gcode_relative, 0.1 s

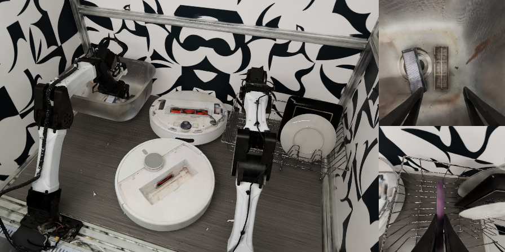R 581 -267 188, 64 -16 -75, 2 -97 23, 10. L 557 329 133, 47 -5 -88, -9 -100 1, 71. Camera -285 -271 892, 68 23 -69, 31 -95 0

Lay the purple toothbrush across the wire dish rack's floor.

T1 G91 G1 X3.6 Y-7.3 Z-9.2 A-1.7 B0.4 C0.1 S0.2
T2 G91 G1 X1.3 Y-0.2 Z-4.1 A0.1 B0.4 C0.0 S71.8
